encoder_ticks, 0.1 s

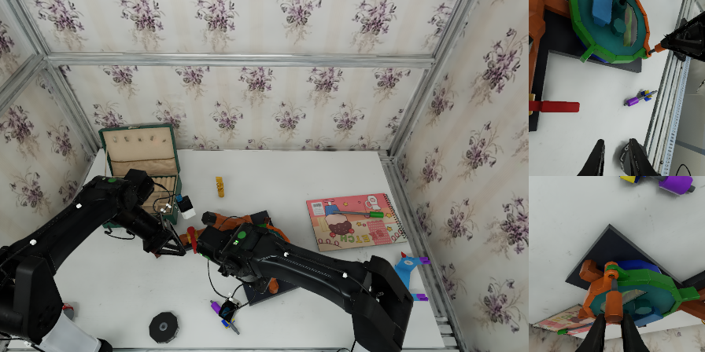R joints 59 99 81 -71 17 -90, 198 -52 126, 27 -12 -96, 50 87 3, 15. L joints -12 94 74 -72 41 46, 252 138 153, -16 -64 -75, -79 -37 48, 21. Camera -113 -62 867, 65 -1 -76, 0 -100 2
2721,3176,2974,1238,2238,1024,15,1911,3119,2895,1225,2519,2568,21

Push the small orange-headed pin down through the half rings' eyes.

2720,3174,2971,1237,2231,1023,0,1911,3119,2895,1225,2519,2568,21
